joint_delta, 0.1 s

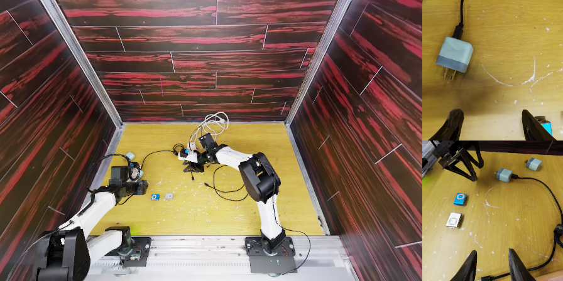R joints 34 118 82 -18 -47 -46, 332 71 113, -8 83 -56, 99 10 1, 37. L joints 2 62 26 -22 6 4, 260 298 61, 53 -7 -85, -7 -100 4, 67. Camera -128 -64 891, 63 1 -78, 0 -100 -1

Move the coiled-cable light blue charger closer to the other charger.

R514577654344430409499 L615526465676646632501
